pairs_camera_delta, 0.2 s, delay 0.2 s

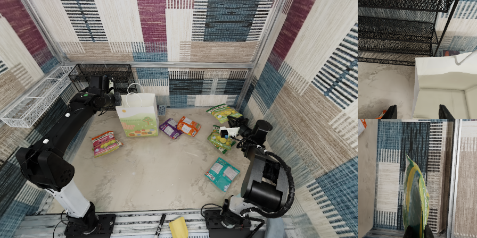R 272 -2 782, -45 -59 67, -3 -74 -67, 11. L -333 -106 768, -7 -17 98, 100 -6 6, 43. Camera 807, 1 -68 -73

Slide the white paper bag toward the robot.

R: position x=+0 y=-5 z=-4 rotation rx=+0.9 ry=+0.1 rz=+0.0 grip=-3 | L: position x=+0 y=+0 z=+0 rotation rx=+0.2 ry=+0.0 rz=-0.1 grip=+1
